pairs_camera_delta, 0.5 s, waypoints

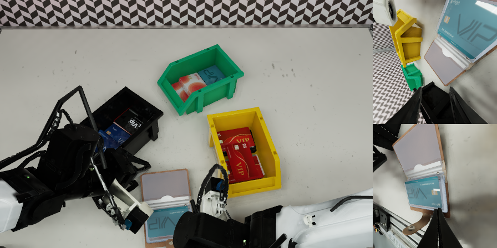R 6 221 699, -43 16 89, 89 24 39, 0. L -97 102 723, 62 2 78, -53 74 40, 50. Camera 715, 0 -58 -81

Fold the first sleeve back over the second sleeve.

R: position x=+4 y=+4 z=+2 rotation rx=-0.9 ry=+0.8 rz=-1.0 | L: position x=-6 y=+13 z=+19 rotation rx=-1.5 ry=-2.8 rz=-1.4 grip=+1
